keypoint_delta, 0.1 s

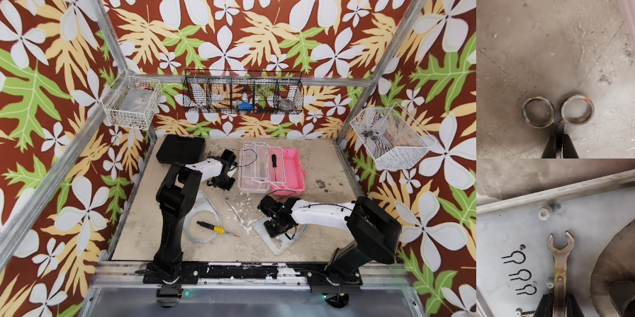R 169 848 293, -4 100 8, 91 0 41, 10. L -54 851 510, 9 98 16, 87 0 -50, 8. Camera 865, 1 77 63, 100 -1 0

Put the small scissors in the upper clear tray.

R500492499511500505493499497 L499491500493500503507500495
